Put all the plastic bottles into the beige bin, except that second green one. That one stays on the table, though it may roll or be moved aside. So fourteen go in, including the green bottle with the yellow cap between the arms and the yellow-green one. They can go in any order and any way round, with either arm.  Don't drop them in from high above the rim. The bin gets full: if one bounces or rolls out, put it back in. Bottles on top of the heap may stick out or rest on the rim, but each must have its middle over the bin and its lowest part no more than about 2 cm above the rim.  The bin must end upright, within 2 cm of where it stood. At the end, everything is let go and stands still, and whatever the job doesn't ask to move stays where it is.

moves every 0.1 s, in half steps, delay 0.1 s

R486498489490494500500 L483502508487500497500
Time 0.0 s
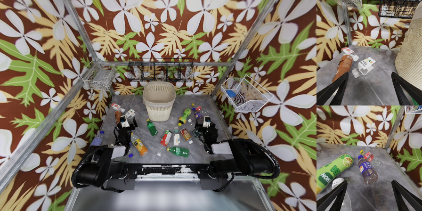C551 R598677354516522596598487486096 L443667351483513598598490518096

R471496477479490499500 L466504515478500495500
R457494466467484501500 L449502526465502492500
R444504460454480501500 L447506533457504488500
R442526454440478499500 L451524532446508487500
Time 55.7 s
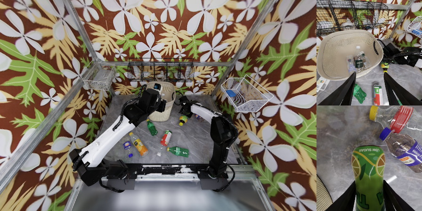C551 R569685375523590537584502445054 L509613350540551576591489460064

R484390487516478507490 L491552448478496518509
R483394485516478507490 L491554448481496515507
R479394486515478509490 L491558454484496513510
R477390488516478510490 L492566455484496513507
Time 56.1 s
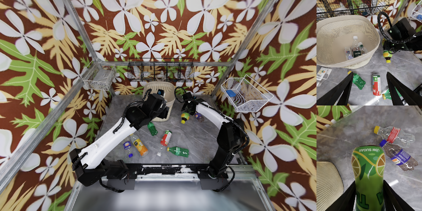C551 R568671374517587546588508453054 L510620341537562569591492459076

R474388490516478510490 L493568459484496513511
R474388487514478511490 L495568463486496511508
R473390489512480511490 L497568464485496510511
R473392489509480511490 L497566464485494510507
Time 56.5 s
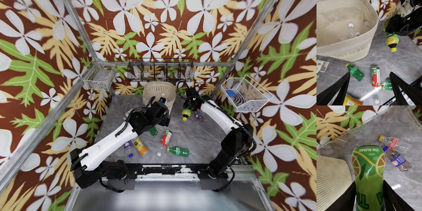C551 R566656375509584554591515461053 L511630334534570563591494458090

R471394490507480512490 L498566466485494510500
R470398488503480513490 L498568466486494511500
R468406490501480514490 L497572464486494511500
R468418495498480517490 L496572467486494511500
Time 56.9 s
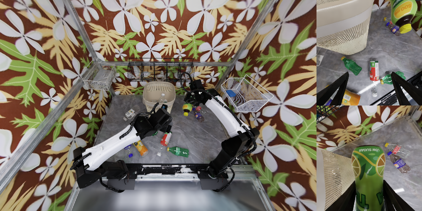C551 R562637376500580560592524469053 L512640327531576556590494458095

R466434499496478521490 L498572468486494511500
R461440503497476525490 L499572470486494511500
R462440510502476534490 L499576470487494513500
R459438516507476541490 L502580470487494513500
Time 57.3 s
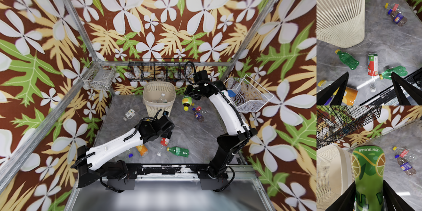C551 R557623378486577563591535478053 L513649321528582551591495458095

R452438523514476546490 L503584472487494513500
R444436530518478547490 L504582473487494513500
R435432540523484548490 L505580475487496513500
R428422551529490549490 L507580477487496513500
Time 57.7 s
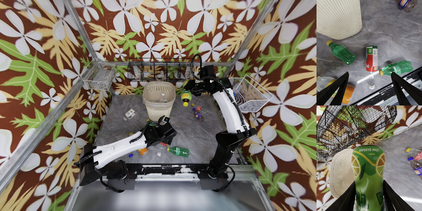C551 R553615381467569565584552487053 L514660315523587544591497458095

R423420557532496543490 L506584479484496513500
R419420558536500538490 L506588482481496515500
R409430553537502527490 L504568489486498511500
R400440545539502517490 L499546493489498509500
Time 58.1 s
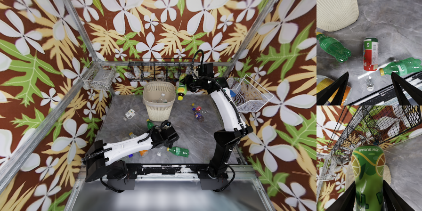C551 R544608389457554572574567494053 L516671313517591538591500459095

R403458540540506501490 L496526495494498505500
R409474537540508488490 L496518495
R420498531535508474490 L495518497
R430514528532506464490 L495518497
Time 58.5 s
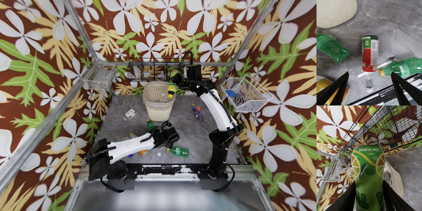C551 R528606393456544578575566504053 L516673312517592537591500459095

R456504522527506470490 L495518497
R470502517524504470490 L495514497
R479498512523502471490 L496508498
R476502509520500471490
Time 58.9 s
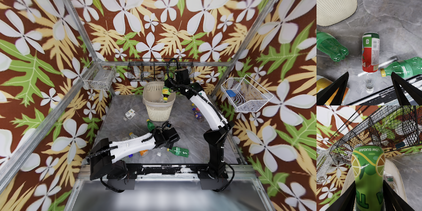C551 R521612395465545582585552508053 L516675312515592536592501460095

R475502507516498479490
R478506508512498480490
R482504507512498483490
R484504505510498484490
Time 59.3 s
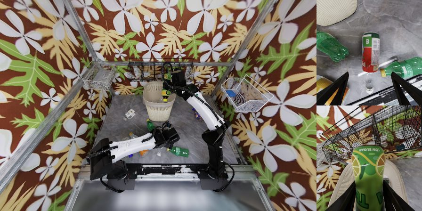C551 R519615395470546583591540511053 L516675312515592535592501460095

R483506501509496485490
R481510502507496487490
R481514502506496485490
R480520504505496483490
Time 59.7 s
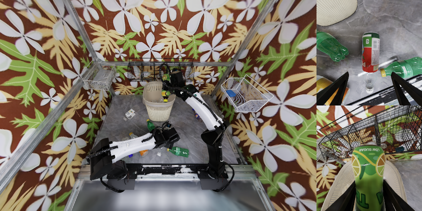C551 R518616395472546584593533512053 L516675312515592535592501460095

R481518502503496487490
R484510503504498492490
R488500502
R490494500
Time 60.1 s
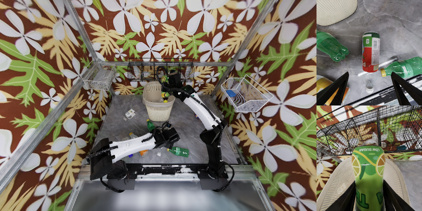C551 R517619395474548584595528513053 L516675312514592535592501460095

R489494499
R487494500
R487494500
R491494502
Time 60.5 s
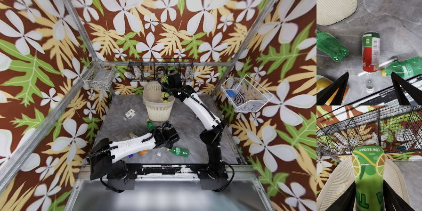C551 R516619395475548584595527514053 L516675312514592535592501460095

R495494504
R498494504
R500496503
hold
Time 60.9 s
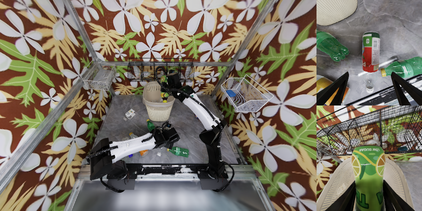C551 R515619395474547584595527514053 L516675312514592535592501460095

hold
hold
hold
R502496499500500500520 L505518506500504500500
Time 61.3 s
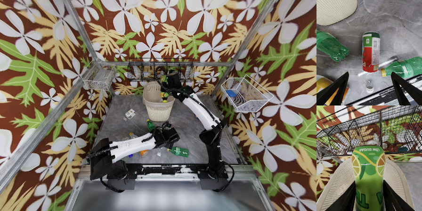C551 R515618395474546585595527514053 L516675312514592535592501460095

R502496499500500500520 L510534510500508500500
R502494499500500500518 L514556514502508499500
L517566515500510497500
R507492492500498500500 L518566519502508496500
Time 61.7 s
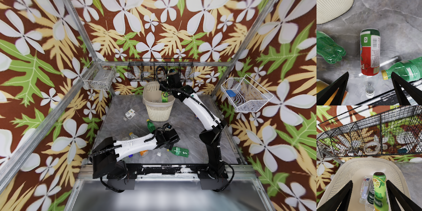C551 R515616395474545585595528515072 L516682312513593534590502457095

R513486484 L520562525504506492500
R529482472506494501500 L522552524504504492494
R545474461511490501500 L519544520505502491494
R561466451519486505500 L519530518504502492484
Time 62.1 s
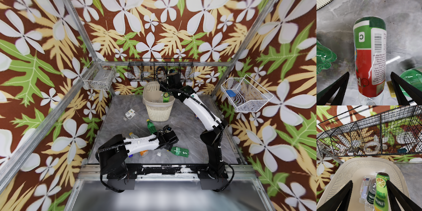C551 R516619394474546585595526516072 L517693313513594533590503456092

R564436458530484512500 L515522516505502493487
R569436467530486512500 L511510514503502495460
R563448472526484510500 L506506511503502495460
R558470473515484506500 L503502507502502496460
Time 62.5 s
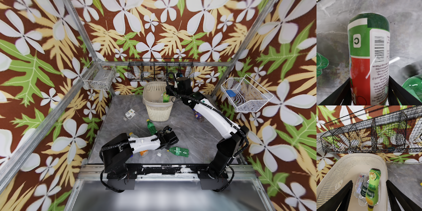C551 R527616387470539587594525522072 L519696314515593534589501455060

R558486473506482501500 L502502506503500497460
R561494474495484497508 L499488506503500497460
R563502472489484493508 L499474506503500497460
R562516468480486491509 L497450505505500496490
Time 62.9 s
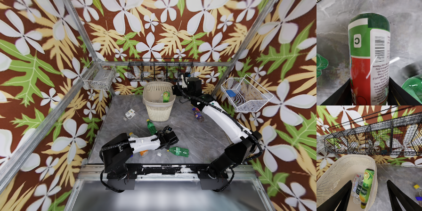C551 R538614386466537587593524526077 L519696315516593534589501455058

R561528464474486487505 L494424505506498495490
R559536462471486487508 L496398508511498491490
R558534461474486487506 L497382513514496489490
R557532459476488489509 L493382513517496489490
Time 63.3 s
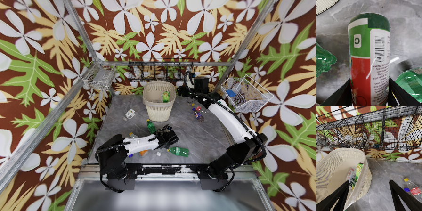C551 R548619385467548581594521526087 L518689314517592535589500455058

R554532459478488489506 L484388513518494491490
R553532457480488491500 L481390515518494491490
R553534457482488491500 L480390516518492491490
R552542456482488491500 L481386518520492489490
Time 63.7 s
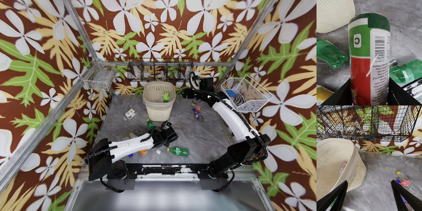C551 R557625383468557576595518526094 L517674315521589540590498456058

R550552457481488492500 L481386518521492491490
R547556459480490491500 L480386519522492490490
R545556461481490492500 L480386519522492490490
R544554459481490492500 L477386519522492490490
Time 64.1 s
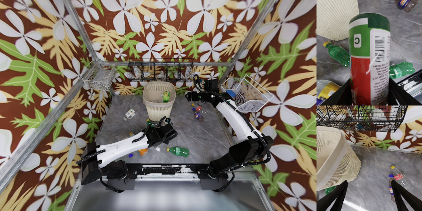C551 R566632381471564571595514527094 L516660317525585547591497458058

R546554458479490494500 L478384520522492490490
R544552459481492492500 L475386523524492488490
R544554459482492494500 L473386527524492488490
R541558459479492494500 L471388531524492488490
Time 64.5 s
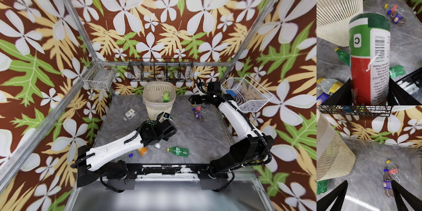C551 R574640379474571565596510527094 L514647319528579554591495460058

R541558459481492495500 L472386535526492487490
R541554462481492495500 L473388540526492487490
R540562460481492495500 L470390542526492487490
R538564461481492495500 L472392551523492487490
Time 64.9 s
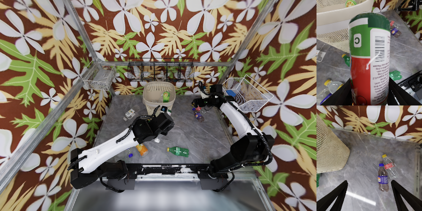C551 R582647377477576561596507527094 L512634324530573561592494463058

R539570463479492496500 L473396555523494487490
R538570464479492496500 L477402560521494488490
R538572467479494496500 L485414561518496491490
R536578465477494498500 L493424565515498490490
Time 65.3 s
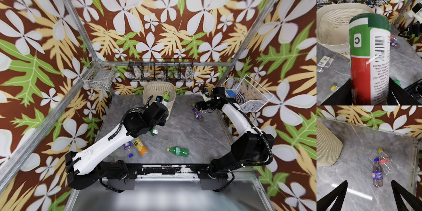C551 R590654375481581556596503528094 L507620333530565570594491467058

R536576465477494498500 L495430566514500489490
R538574467480494498500 L494430569514500489490
R539574469482494497500 L495426571516500487490
R536576471481494495500 L498422571517500486490
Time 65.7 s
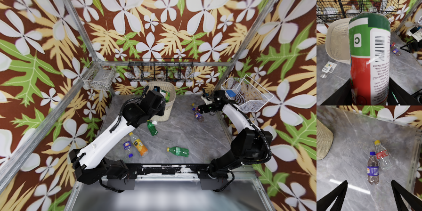C551 R597664372484585550596501529094 L505613345529562573595490471058

R534576472481496495500 L498424571519500485490
R525572477481496495500 L498424571520500486490
R518566478481498495500 L500422572521500485490
R509548480485498497500 L499420575523500484490
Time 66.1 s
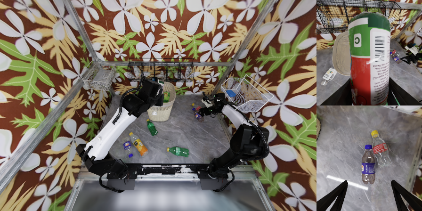C551 R602673371487589544595499530094 L503606356529557577596487474058

R504534476487498500500 L498422577524498485490
R501522476488500502500 L496426578524498485490
R500520474490500503500 L496428581526496487490
R498520476490500503500 L493444583522496490490
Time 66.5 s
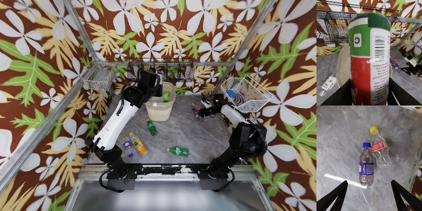C551 R603675372489590542595497531094 L502599369528551582596485477058

R497520474488500504500 L494456585519494492490
R497516477491500505500 L495482579514494499490
R498512481493500503500 L496500575511492501490
R497508487495500504500 L494524559507492505490
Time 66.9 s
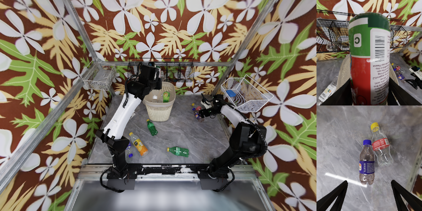C551 R603677370488591540595498531094 L500599382525547585597484481058

R497500493 L492532550505492506490
R496498498 L489534537506490508490
R496496498 L490532532506490508490
R497496500 L490528526506492508490
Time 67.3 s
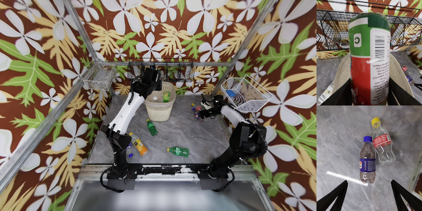C551 R603678369488592538595500531094 L500609388520552583598488484058

R497496500 L491500520510494502490
R498496501 L491492518511494501490
R498496501 L491490515511494501490
R501496502 L492496512510494502490
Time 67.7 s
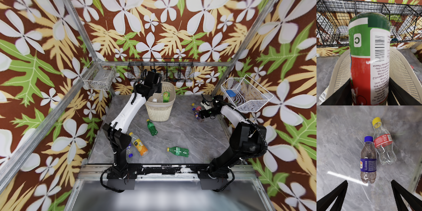C551 R603678368487592538595501531094 L500616390516555582599491486058

R501496502 L490492510510496502490
R501496502 L491486508511496501490
R501496502 L491482508511496501490
R501496502 L492480506513496500490
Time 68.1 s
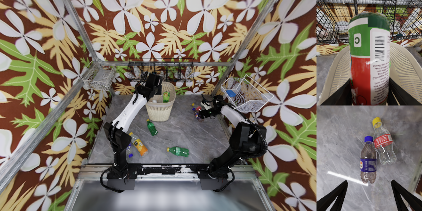C551 R603678368487592538595501531094 L499621391514557581599494487058

R501496502 L491472505513496500490
R501496502 L493468503514496499490
L493458503515498496490
L493456503515498496490
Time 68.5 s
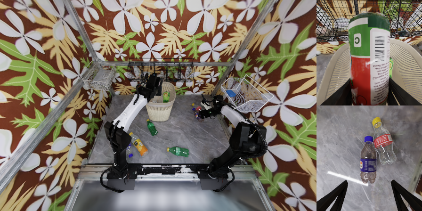C551 R603678368487592538595501531094 L499624391512558580599495488058

L493452501515498496490
L493452501515498496490
L493452501515498496490
L493456501513498497490
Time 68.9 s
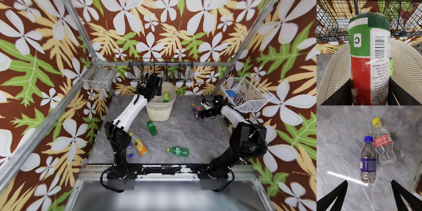C551 R603678368487592538595501531094 L499624392512558581599495488058

L493462498510498497490
L496472498507498499490
L497486500
L498496501
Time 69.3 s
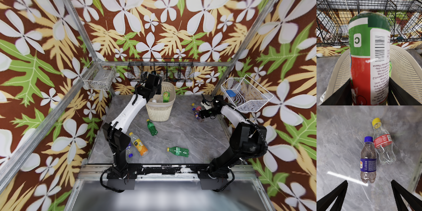C551 R603678368487592538595501531094 L498619391512553584599495489058

hold
hold
hold
hold
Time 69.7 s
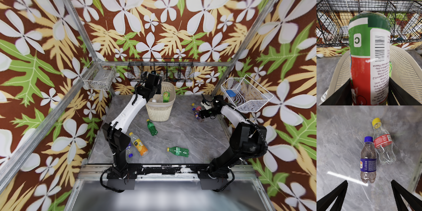C551 R603678368487592538595501531094 L498618391512553584599495489058

L503506500
L503506500
L501506502
L501508502
